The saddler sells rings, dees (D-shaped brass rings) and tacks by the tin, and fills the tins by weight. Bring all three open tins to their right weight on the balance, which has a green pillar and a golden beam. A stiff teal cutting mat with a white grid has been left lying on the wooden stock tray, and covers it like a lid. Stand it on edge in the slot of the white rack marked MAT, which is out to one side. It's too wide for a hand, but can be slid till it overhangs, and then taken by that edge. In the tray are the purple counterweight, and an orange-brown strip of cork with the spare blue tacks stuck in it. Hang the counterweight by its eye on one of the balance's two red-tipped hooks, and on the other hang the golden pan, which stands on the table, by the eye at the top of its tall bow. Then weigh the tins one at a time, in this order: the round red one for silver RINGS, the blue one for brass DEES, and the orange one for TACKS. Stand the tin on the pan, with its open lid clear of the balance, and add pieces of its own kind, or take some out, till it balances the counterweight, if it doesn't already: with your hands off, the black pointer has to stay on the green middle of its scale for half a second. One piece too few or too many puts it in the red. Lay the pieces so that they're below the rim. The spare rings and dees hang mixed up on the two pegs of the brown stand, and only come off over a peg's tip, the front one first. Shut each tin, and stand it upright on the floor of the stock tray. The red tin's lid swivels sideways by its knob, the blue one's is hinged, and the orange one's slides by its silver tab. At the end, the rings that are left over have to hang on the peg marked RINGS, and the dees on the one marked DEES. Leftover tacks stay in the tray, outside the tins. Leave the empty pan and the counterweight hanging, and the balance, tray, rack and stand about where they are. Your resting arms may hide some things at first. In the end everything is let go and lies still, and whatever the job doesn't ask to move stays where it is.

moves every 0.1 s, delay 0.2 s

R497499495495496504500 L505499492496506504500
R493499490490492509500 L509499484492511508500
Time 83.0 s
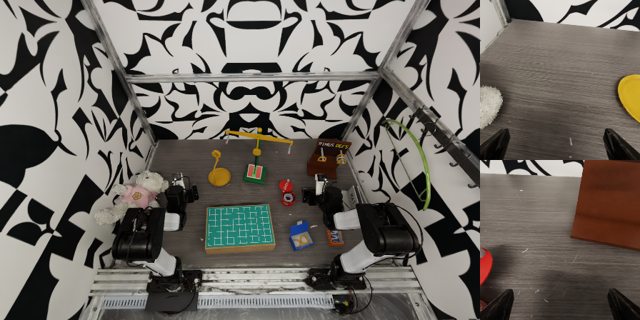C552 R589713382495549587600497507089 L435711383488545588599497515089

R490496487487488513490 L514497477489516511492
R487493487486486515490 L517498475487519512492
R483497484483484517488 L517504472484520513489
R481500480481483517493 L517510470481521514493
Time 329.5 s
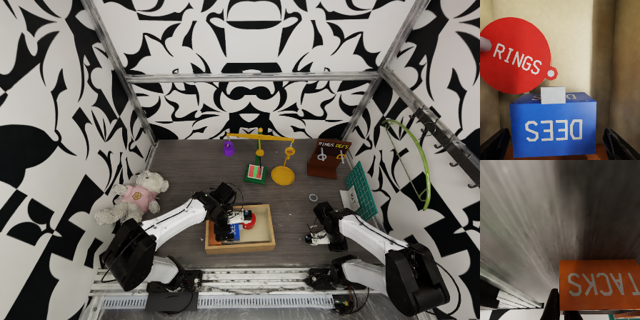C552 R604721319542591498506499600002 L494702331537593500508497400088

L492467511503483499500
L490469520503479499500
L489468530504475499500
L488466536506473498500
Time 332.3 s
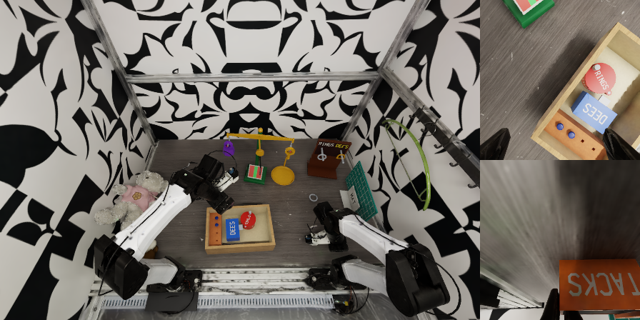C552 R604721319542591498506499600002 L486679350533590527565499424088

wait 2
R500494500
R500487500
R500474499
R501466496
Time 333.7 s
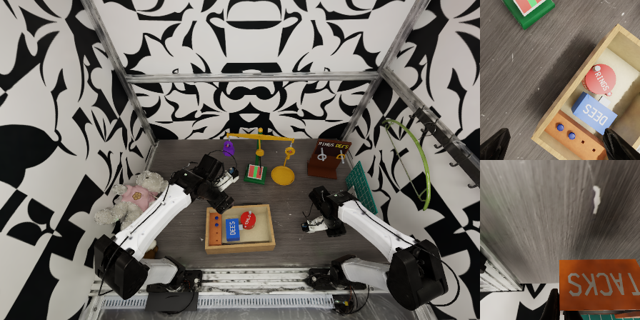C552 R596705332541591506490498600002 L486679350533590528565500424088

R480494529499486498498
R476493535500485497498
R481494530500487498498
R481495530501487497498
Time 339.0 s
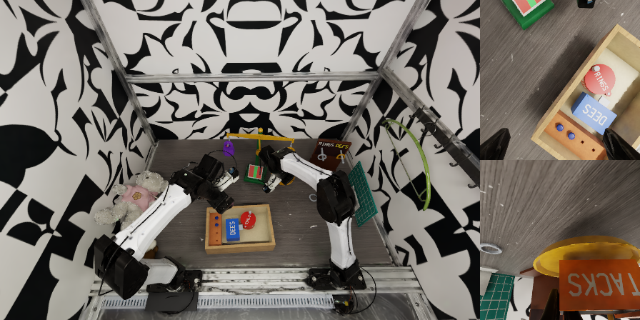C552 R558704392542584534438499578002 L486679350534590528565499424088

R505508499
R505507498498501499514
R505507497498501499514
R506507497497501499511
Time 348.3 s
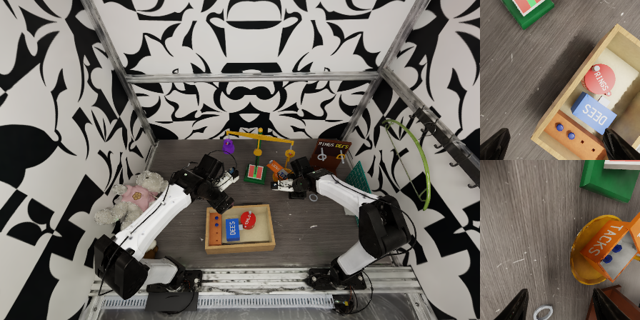C552 R561706376486590541505459591063 L486679350534590527564499424088

R491488513510510532506
R492486514511510532500
R493485514511510532500
R493484514511509531500
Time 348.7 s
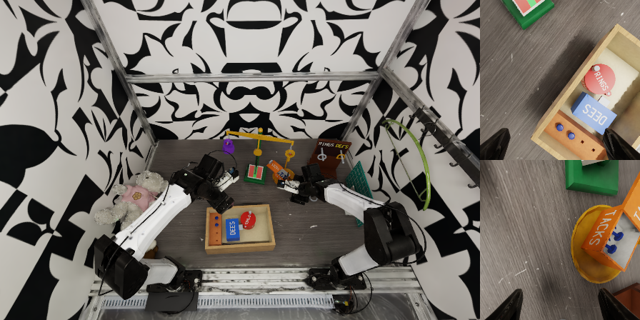C552 R563710375470582548530460587071 L486679350534590527564499424088

R494482515511509531500
R495480515512509531500
R497479515512509531500
R498477516512508531500
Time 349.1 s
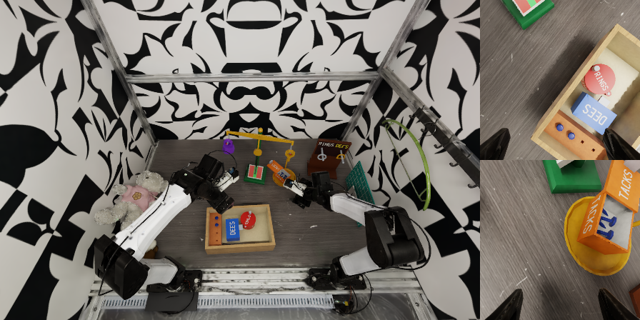C552 R566712375460573555548466581071 L486679350534590527564499424088

R499475517513508531500
R498475518512507530500
R498479517510507530500
R495481520510506530500
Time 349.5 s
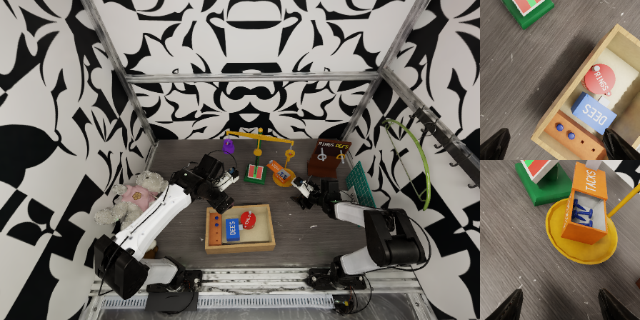C552 R569711376452559564566476571071 L486679350534590527564499424088

R494481523510506530500
R489481523510503522500
R488478522510501515500
R487477520511499509500
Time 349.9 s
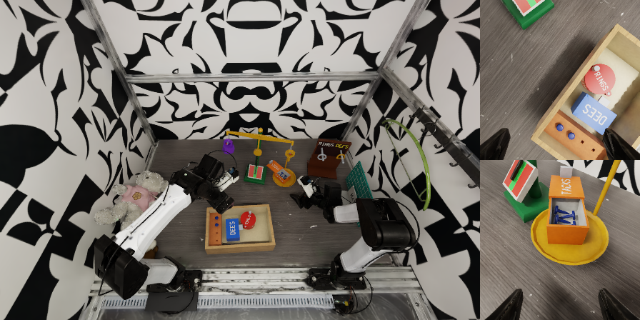C552 R569714381446546571578494563071 L486679350534590527564499424088

R488480518510498506500
R487484517508497504500
R488486517508497503500
R489488517507498503500
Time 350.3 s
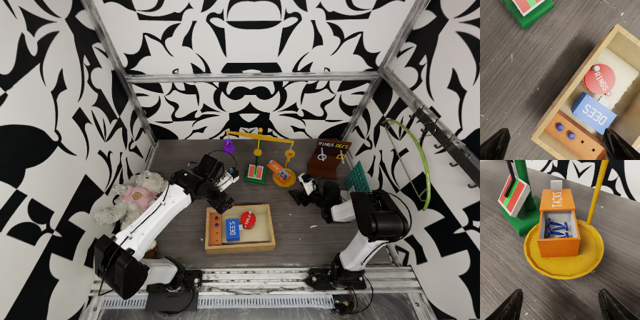C552 R567712383445542572578496562071 L486679350534590527564499424088

R491489514507498503500
R493488511506498502500
R494487510507499502500
R494486510507498502500
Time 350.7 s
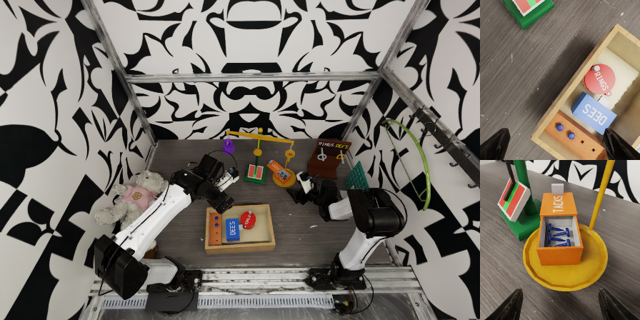C552 R566713385444541572578496562071 L486679350534590527564499424088

R494487509507498502500
R495487509506498502500
R495489507505498502500
R496492504504498501500
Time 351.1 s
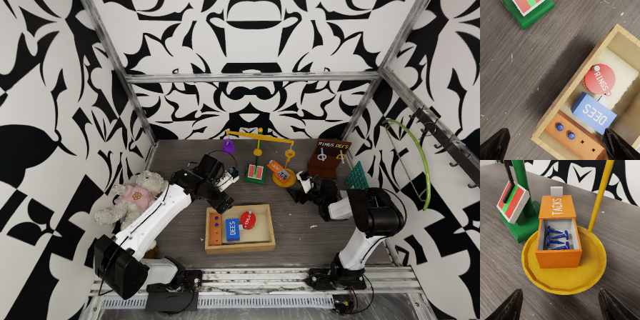C552 R566712386444539573578495562071 L486679350534590527564499424088

R496496501
R497499499
hold
hold
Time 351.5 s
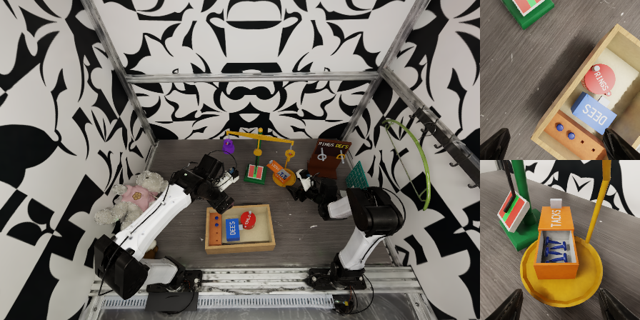C552 R565709388443536574577493563071 L486679350534590527564499424088

hold
hold
R495502506
R490503511499500501500
R490503512
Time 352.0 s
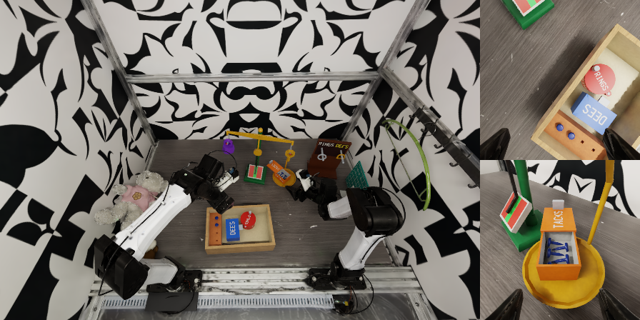C552 R564709388442536574577493563071 L486679350534590527564499424088

R493504512
R496503511
R496503511
R498502509
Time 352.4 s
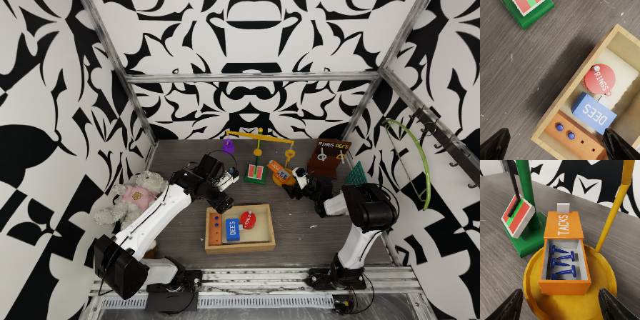C552 R560710391440536572576495565071 L486679350534590527564499424088

R499502509
R499503509
R498503509
R499502507
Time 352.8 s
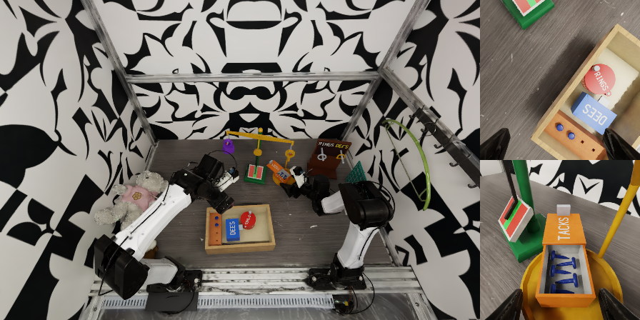C552 R558711393440536572576495565071 L486679350534590527564499424088

R500502507
R501501507
R501502506
R502501504
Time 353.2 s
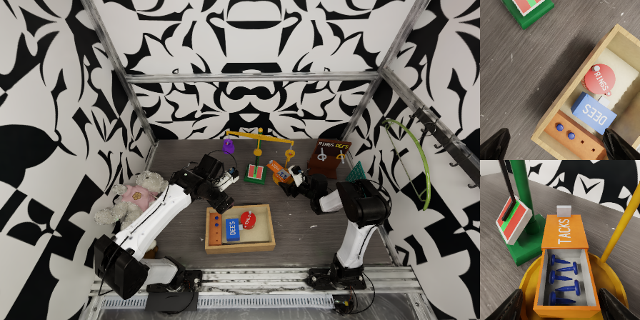C552 R557712395440536572576495565071 L486679350534590527564499424088

R503501503
R503501503
R503501503
R503500503
